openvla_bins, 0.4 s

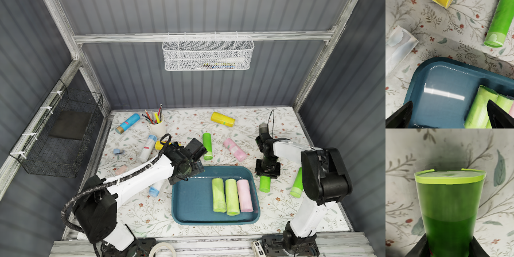R 343 224 939, 14 64 75, 95 12 -29, 40. L -27 182 830, 7 33 94, 92 -38 6, 94. Camera 893, -2 -63 -78

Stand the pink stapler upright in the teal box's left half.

128 125 123 128 128 128 58 91 122 133 127 110 114 247
